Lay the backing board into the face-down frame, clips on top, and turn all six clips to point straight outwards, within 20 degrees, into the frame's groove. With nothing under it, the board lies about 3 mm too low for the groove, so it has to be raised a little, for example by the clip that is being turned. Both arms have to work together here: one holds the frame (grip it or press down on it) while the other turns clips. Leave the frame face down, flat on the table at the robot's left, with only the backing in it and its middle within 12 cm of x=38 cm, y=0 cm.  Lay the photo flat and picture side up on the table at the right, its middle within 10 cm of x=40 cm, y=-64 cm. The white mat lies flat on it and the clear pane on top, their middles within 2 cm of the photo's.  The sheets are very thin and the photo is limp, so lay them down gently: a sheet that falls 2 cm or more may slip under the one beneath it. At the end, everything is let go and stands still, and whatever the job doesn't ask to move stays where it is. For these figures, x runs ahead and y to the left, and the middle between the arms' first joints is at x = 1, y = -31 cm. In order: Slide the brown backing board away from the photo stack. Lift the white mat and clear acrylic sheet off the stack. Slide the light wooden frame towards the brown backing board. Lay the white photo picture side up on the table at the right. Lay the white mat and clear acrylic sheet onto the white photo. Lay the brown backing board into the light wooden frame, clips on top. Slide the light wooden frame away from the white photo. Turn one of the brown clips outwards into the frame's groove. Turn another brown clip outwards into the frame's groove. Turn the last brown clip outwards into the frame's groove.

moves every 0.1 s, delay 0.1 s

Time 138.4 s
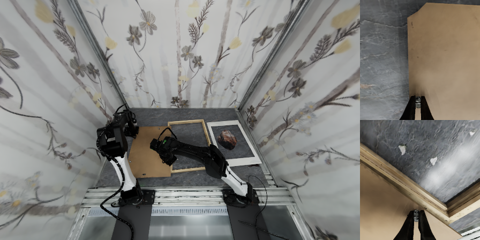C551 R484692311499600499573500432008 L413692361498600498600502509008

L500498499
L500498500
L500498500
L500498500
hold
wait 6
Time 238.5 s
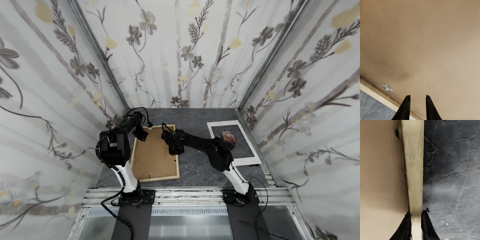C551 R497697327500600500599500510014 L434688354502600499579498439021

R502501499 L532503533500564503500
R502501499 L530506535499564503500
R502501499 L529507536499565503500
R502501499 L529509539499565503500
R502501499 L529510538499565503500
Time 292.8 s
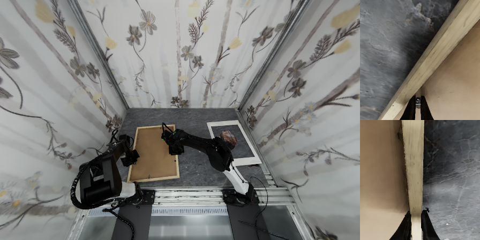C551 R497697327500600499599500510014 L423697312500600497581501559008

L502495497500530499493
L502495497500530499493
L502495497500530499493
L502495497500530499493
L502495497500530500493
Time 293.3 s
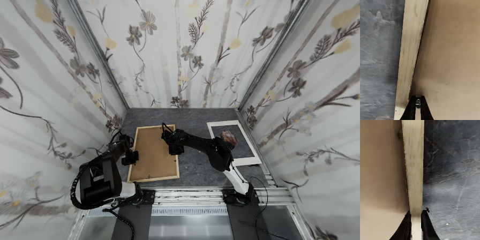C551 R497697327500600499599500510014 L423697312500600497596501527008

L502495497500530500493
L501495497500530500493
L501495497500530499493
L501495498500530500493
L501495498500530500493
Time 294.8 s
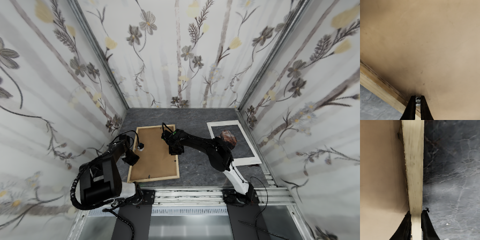C551 R497697327500600499599500510014 L423697312500600498587499452008

L501496498
L501498499
L501498499
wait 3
L501499500500507499493
L501499500500515499493
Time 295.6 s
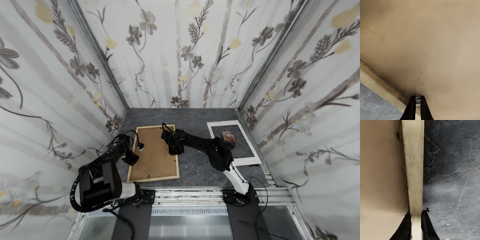C551 R496697327499600499599501510014 L423696312499600498587500451008

L501499500500521499493
L500499500500525499493
R502501500 L501499500500526499493
R502501500 L501500500500527499493
R502501500 L500502500500528499493
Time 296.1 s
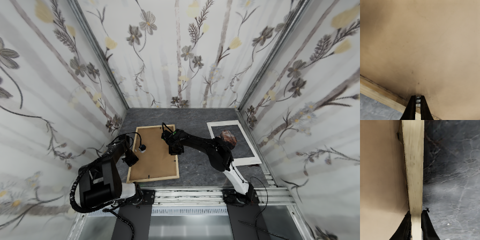C551 R496697327499600499599501510014 L422696312498600498572500431008

R502501499 L500505501500529499493
R502501499 L499505501500529499493
R502501499 L499505501500529499493
R502501500 L500505500500529499493
R502501500 L500505500499529499493
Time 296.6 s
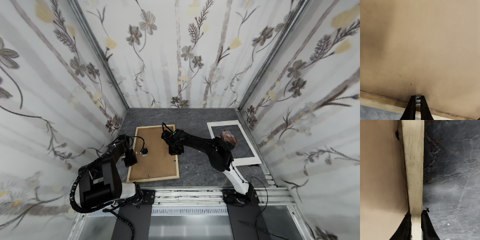C551 R496697327499600499599501510014 L422696312499600499545499411008

R502501500 L500505501500529499493
R502501500 L500505501500529499493
R502501500 L500505501500521499493
R502501500 L500505501500513499493
R502501499 L500505501500506499493
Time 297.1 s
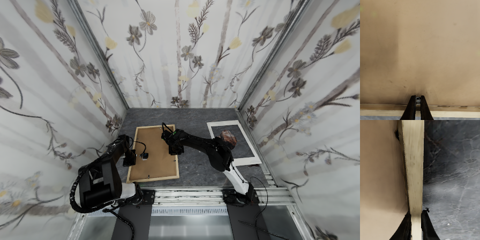C551 R496697327499600499599501510014 L422696312499600499514499401008

R502501499 L500505501500503499493
R502501500 L500504501
R502501500 L500504501
L500504501
L500504501
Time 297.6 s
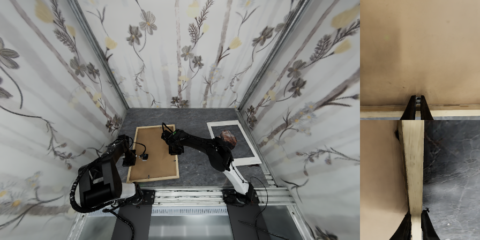C551 R496697327499600499599501510014 L422696312499600499510499400008

L500503500
hold
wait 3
L500502499
L500502500500500500514
L500502500500500500513
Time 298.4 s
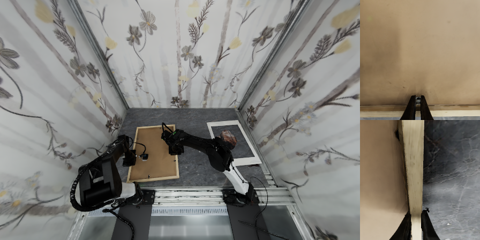C551 R496697327500600500599501510014 L422697312500600499510499400008

L500502499500500500511
L502502500
L502502500
L502502500
L502493500
L502485500
R501500499500499500517 L502477500
R501500499500499500517 L501468502
R501491499500500500515 L503459506500500496500
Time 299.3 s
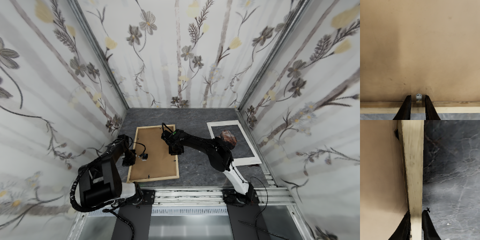C551 R497697327500600499599500510022 L421695313498600500510500401020

R497481501 L505455508499499493500
R497471502 L507449513498499487500
R493461505504500504500 L511446517498499482500
R491450510509500505500 L515445519497500478500
R490442514513500506500 L519445519497501475500
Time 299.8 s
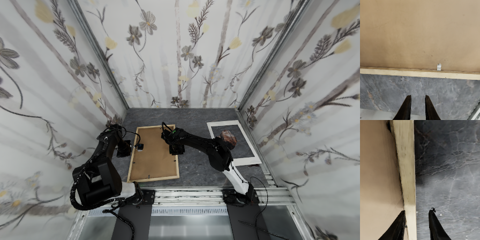C551 R499693326505600497599496511030 L417677323502600505514505401020

R487431519519500507500 L522444518497501474500
R486423521523500508500 L522443517497501473500
R486418521526501508500 L523459506496502478500
R487414521527501509500 L524475494495502483500
R490429517522502509500 L525488485494502487500
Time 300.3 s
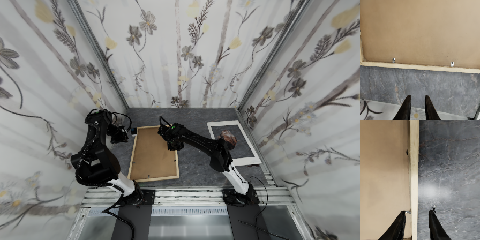C551 R496678331505599513599493513030 L416660335521598508515504401020

R494447512516503509500 L521490487496501490500
R497463508510503508500 L518491492498501491500
R495467506509503509500 L516491493498501492500
R493467506508503510500 L514491494499501493500
R492467506508503510500 L510492496499501496500
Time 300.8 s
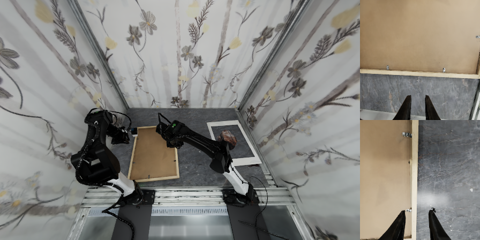C551 R496670333506597523599491513030 L420659333528596504515499401020

R492469505507502510500 L506495498
R493474504506501508500 L502497499
R493483503505501506500
R494493502503500503500
R496501501
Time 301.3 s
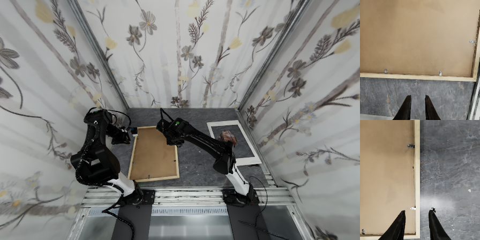C551 R495662334499596529599498510030 L422657332531595503515498401020

R498504501
R499504501
R500505501
R500505501
R500505501
R500505501
R500505500
R501505500
R501505500
R501505500
R500505500
R501505500
R501504500
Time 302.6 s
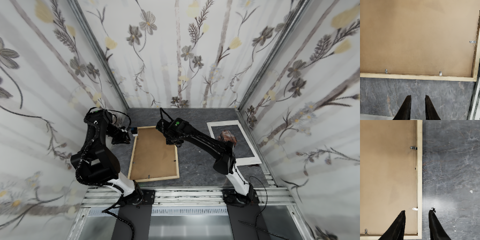C551 R494661335498595530599499510030 L422657332531595503515498401020

R501502500
hold
hold
hold
hold
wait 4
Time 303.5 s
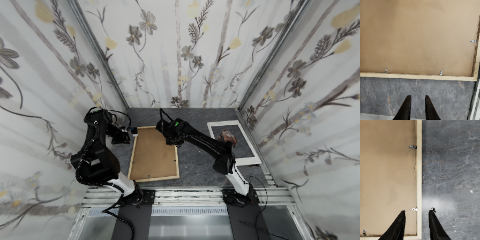C551 R494662334499596529599498510030 L422657332531595503515498401020

hold
hold
hold
hold
hold
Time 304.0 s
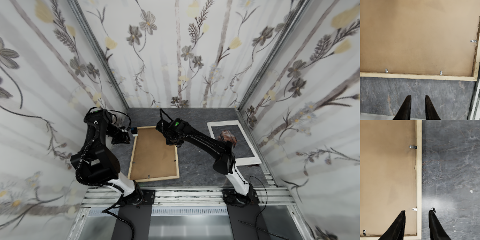C551 R494662334499596529599498510030 L422657332530595503515498401020

done
